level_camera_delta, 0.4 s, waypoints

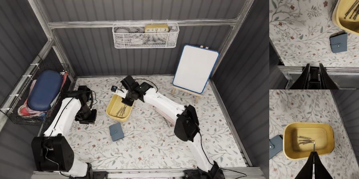R -79 733 513, -42 82 39, 35 -25 90, 2. L -268 741 358, 0 100 -2, 100 0 1, 23. Camera 890, -2 78 62, 100 2 0

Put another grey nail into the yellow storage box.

R458560521502503507498 L500500500500500501501
